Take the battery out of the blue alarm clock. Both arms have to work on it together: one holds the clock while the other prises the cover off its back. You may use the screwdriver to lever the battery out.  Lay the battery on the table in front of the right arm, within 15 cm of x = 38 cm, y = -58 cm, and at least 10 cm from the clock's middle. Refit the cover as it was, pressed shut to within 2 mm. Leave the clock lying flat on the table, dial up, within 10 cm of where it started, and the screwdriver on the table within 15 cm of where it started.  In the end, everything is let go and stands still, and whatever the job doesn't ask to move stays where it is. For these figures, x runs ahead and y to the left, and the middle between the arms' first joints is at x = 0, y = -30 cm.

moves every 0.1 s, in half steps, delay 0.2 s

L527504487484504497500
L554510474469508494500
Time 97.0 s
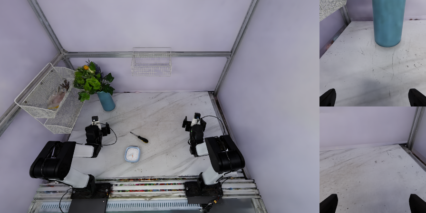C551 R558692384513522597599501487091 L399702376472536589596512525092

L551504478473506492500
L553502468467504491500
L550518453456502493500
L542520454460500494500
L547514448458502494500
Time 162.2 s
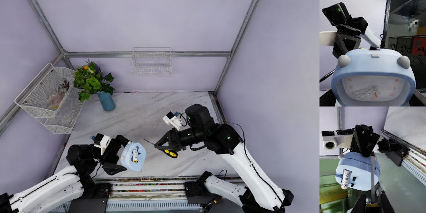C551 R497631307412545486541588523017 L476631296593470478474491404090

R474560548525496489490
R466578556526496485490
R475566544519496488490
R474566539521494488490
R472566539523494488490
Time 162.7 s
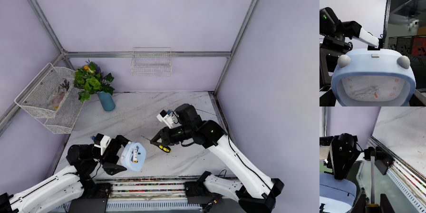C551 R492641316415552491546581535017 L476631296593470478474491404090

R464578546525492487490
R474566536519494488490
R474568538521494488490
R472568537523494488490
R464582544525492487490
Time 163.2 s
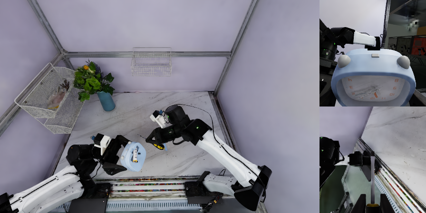C551 R487651322419558496550573547017 L476631296593470478474491404090

R475570534517496487490
R478568538519496488490
R477568540523494486490
R472582547526492485490
R481574535519494486490
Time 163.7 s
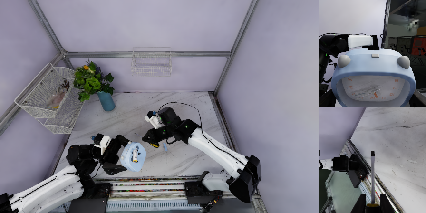C551 R481661330422563502552563558017 L476631296593470478474491404090

R482572537519494486490
R481568541523494486490
R475580550526492485490
R485570536519494486490
R486572536519494486490
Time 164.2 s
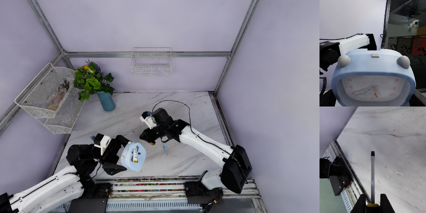C551 R476673338427568508554550567017 L476631296593470478474491404090

R485572542522494484490
R479584551524492482490
R488572536517494485490
R486566536519494486490
R484562540523494486490
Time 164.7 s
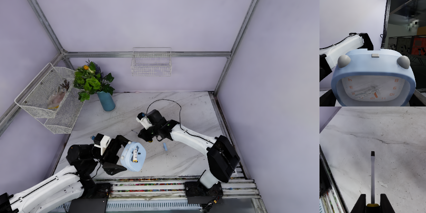C551 R472686347433573515556536574017 L476631296593470478474491404090

R478580547526492485490
R485568536519494486490
R485564536521494488490
R478562538525494489490
R473576543528494485490
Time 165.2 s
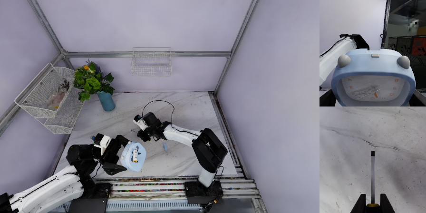C551 R469696354438575522556523580017 L476631296593470478474491404090

R481566533521494488490
R486560530520496490490
R486548530520496492490
R484556527518496491490
R491556516512496490490
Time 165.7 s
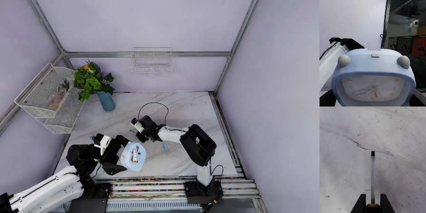C551 R464707360441575531554508584017 L476631296593470478474491404090

R496548511507498493490
R498538508507498497490
R501538504
R504544499
R509550494497500493490
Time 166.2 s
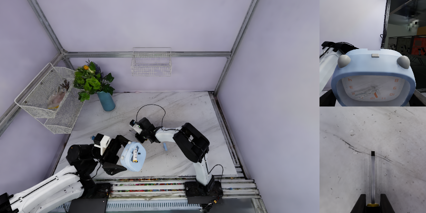C551 R462713363441573534553502585017 L476631296593470478474491404090

R512554490495500493490
R515556487495500493490
R515558487493500493490
R515550487493500493490
R515544489495500493490
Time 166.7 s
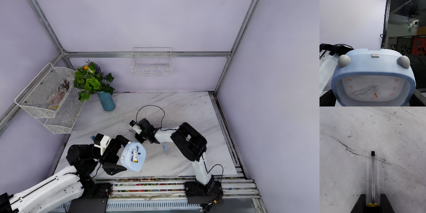C551 R461716364441573535553501585017 L476631296593470478474491404090

R515536487495500493490
R515536487495500493490
R515538487493498493490
R517538485493498493490
R515534487493498493490
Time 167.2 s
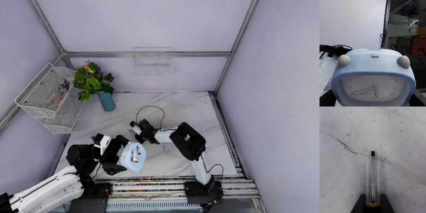C551 R461717364441572536553501585017 L476631296593470478474491404090

R512522492495500495490
R504508499
R504506499
R504506499
R504506499
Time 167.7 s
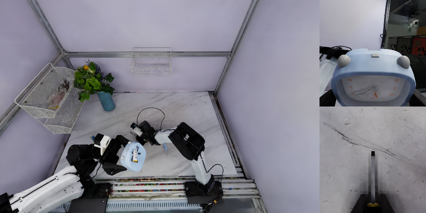C551 R463721363443575534553502585017 L476631296593470478474491404090

R502504498
R502504498
R502504498
R502504498
R503504496
R503504496
R503504496
R503504496
R503504496
R502504498
R502504498
R501504496
R501504496
R500504498
R502504498498500498520
R502504498500500498520
R500502500500500500516
hold
R501500504
hold
R515478495499500494500
R528456485496500489500
R538430465489504492500
R543404450484508497500
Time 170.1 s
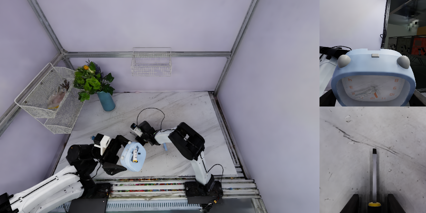C551 R464722361444577531552502586035 L476631296593470478474491404090

R540380433482516511485
R539370418480522520485
R540374404474526527492
R541380398472528529500
R543384399469530532500
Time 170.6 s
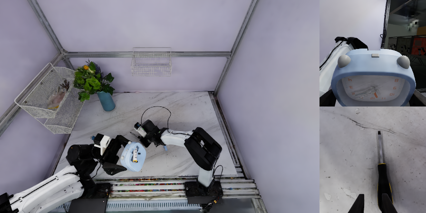C551 R474705348447581526559513579021 L476631296593470478474491404090

R543386399469530532500
R546388397467530534500
R548390397467530534500
R550394398465530534500
R550396396465528532500
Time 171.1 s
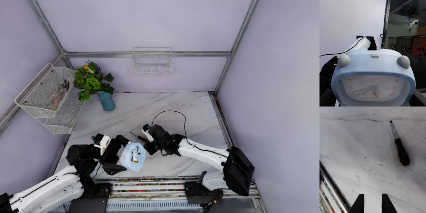C551 R484685328438575523568537563021 L476631296593470478474491404090

R550398398463528531500
R551396402463530531500
R549384412463532533500
R545368419462534535500
R539360430462534537500
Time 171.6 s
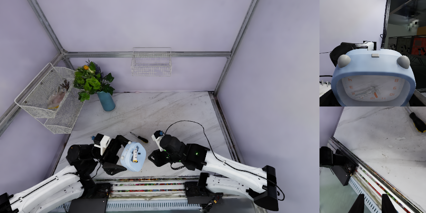C551 R492668306429569515567560544021 L476631296593470478474491404090

R535360440460536537500
R523360456458538536500
R515358466458538536500
R499352477457540538500
R486354481457538538500
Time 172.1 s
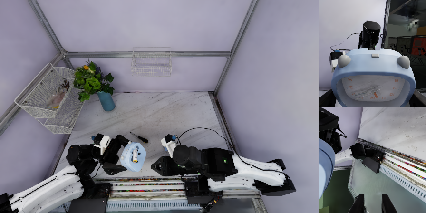C551 R496642290419557510558579518021 L476631296593470478474491404090

R472362486458538536500
R469366490457536538500
R475404503469530532500
R483442515481522525500
R490464520490516520500
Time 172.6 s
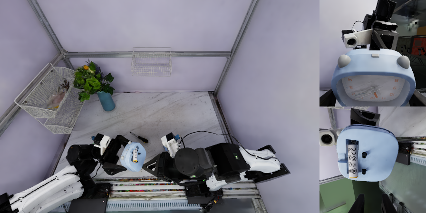C551 R487621283413548511547588489021 L476631296593470478474491404090

R494460517494510521500
R492464517496508520500
R491468514496506518500
R487470512498504518500
R486472509498502518500
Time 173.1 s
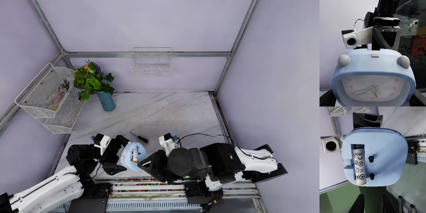C551 R485622285413548515546587484021 L476631296593470478474491404090

R486472509498500518500
R491468506498500518500
R493464503498498518500
R498462502500498518500
R500462502500500518500
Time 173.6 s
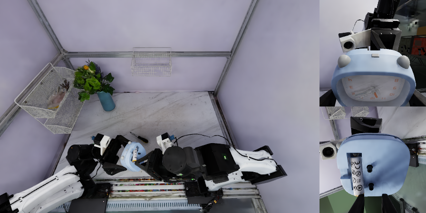C551 R483623287414548515545587482021 L476631296593470478474491404090

R502462502500500518500
R502462502500500518500
R502464502501500516500
R504470503502500513500
R504482503500500508500
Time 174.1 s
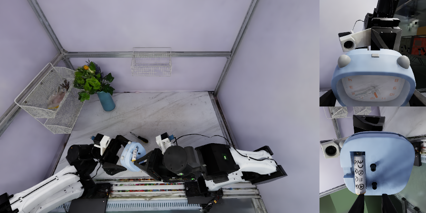C551 R482621287411544515542589482021 L476630296593470478474491404090

R504492503
hold
hold
R500506500
R500506500
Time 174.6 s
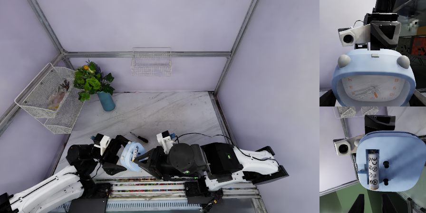C551 R483618287410540515537591482021 L476630296593470478474491404090

R500506498
R500504498
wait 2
R496504499
R491504502500502498500
R489504504
R485506505502504498500
R485504505
R484502507502506498500
R484502509504506499500
R484500509504506499500
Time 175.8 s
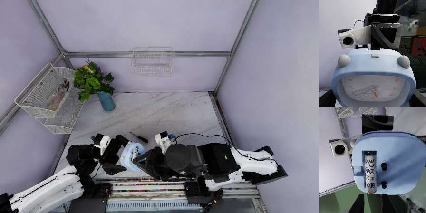C551 R481620287410542515539590482021 L476630296593470478474491404090

R486496509504506501500
R486496509504506503500
R488494508504506503500
R490494508504506503500
R490494508504506503500
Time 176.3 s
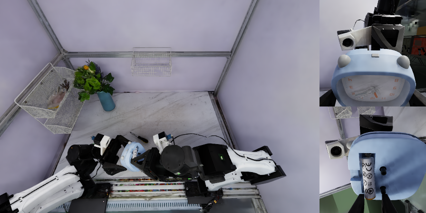C551 R479621287411543516540590483021 L476631296593470478474491404090

R490494508504506503500
R490494508504506503500
R490496508502506502500
R496496509502506500500
R501496506
R501496504
R501496504
R501496504
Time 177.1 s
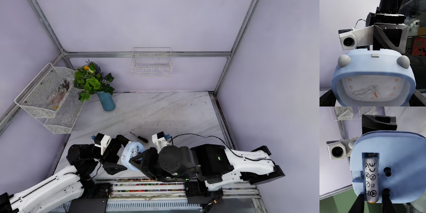C551 R478621288411542518540590483021 L476631297593470479475490404090

hold
hold
hold
hold
hold
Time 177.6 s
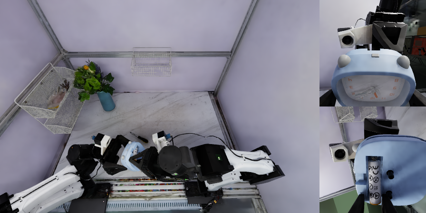C551 R478620289412542520539590483021 L476631297593470478474490404090

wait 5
R501500496
R501500496
hold
hold
hold
R502500500500500502495
R502498502502502502495
R501498504
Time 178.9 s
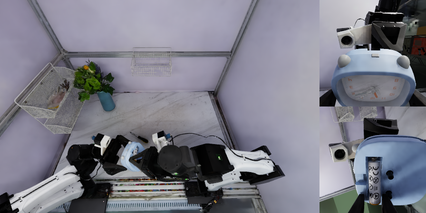C551 R478620288411542519539590483018 L476631296593470478474491404090

R503496507
R503496507502504502495
R503496507502504502495
R503496507502504502494
R503496505502504502495
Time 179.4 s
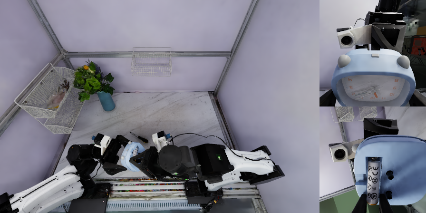C551 R478620289411542519539590483014 L476631296593470478474491404090

R503496507502504502495
R501496506502504502506
R503496507
R503496505
R501496504
